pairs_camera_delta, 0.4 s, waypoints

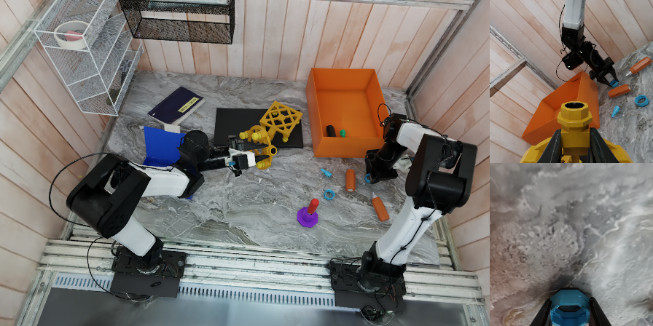R 421 46 1005, -2 53 85, 12 84 -52, 31. L 51 -32 811, 98 -15 8, 14 97 19, 22. Camera 894, 1 -52 -85

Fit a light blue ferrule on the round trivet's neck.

R: position x=-2 y=-9 z=-18 rotation rx=+0.0 ry=-0.6 rz=-0.1 grip=-5 | L: grip=-22
